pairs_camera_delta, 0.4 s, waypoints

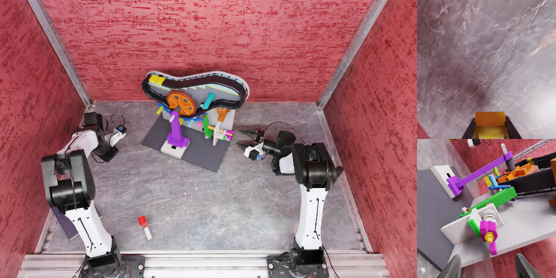R 132 -4 1046, -93 -31 20, 18 -85 -49, 55. L -413 59 1055, -10 29 95, 80 59 -9, 25. Camera 962, 3 -57 -82

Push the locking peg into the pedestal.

R: position x=+0 y=+0 z=+0 rotation rx=+0.2 ry=+0.1 rz=+0.0 grip=-1 | L: position x=+44 y=-63 z=-8 rotation rx=+23.8 ry=+6.6 rz=-9.9 grip=-25
